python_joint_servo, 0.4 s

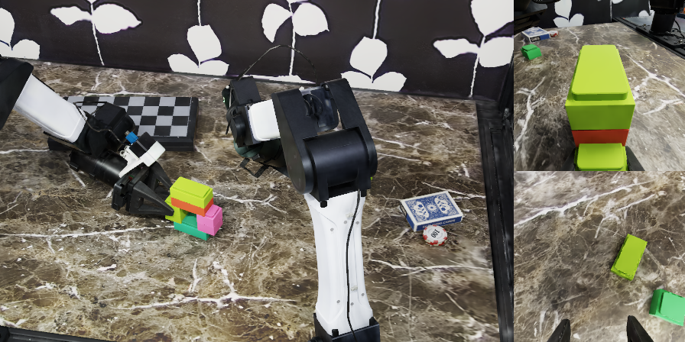R joints 30 108 69 -24 41 52, 421 -195 74, 61 -41 -68, -55 -83 1, 43. L joints -21 125 69 -21 74 77, 303 19 44, -28 -93 -25, -96 29 1, 31. Camera -565 -276 937, 73 12 -67, 16 -99 0
right.servo_j([0.531, 1.891, 1.203, -0.414, 0.712, 0.912])
right.gripper.move(0.043)
left.servo_j([-0.360, 2.184, 1.201, -0.373, 1.291, 1.337])
left.gripper.move(0.031)

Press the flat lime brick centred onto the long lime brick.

right.servo_j([0.465, 2.076, 1.437, -0.682, 0.832, 1.234])
left.gripper.move(0.000)
